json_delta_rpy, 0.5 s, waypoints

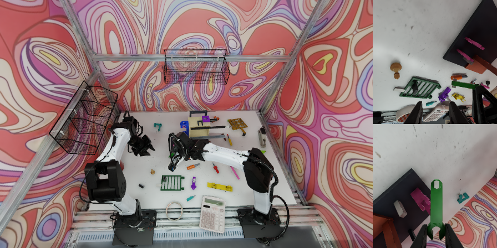R 315 109 124, 44 45 -78, 31 74 60, 20. L 298 245 152, 7 -44 -89, 57 -72 40, 30. Camera -123 65 890, 64 -2 -77, -2 -100 1

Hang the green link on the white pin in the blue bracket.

{"right": {"position": {"x": 0.9, "y": 1.5, "z": -0.2}, "rotation": {"roll": 0.0, "pitch": 0.0, "yaw": -0.2}, "grip": 0.00}, "left": {"position": {"x": 8.5, "y": -8.7, "z": -1.0}, "rotation": {"roll": -4.6, "pitch": 7.4, "yaw": 8.3}}}
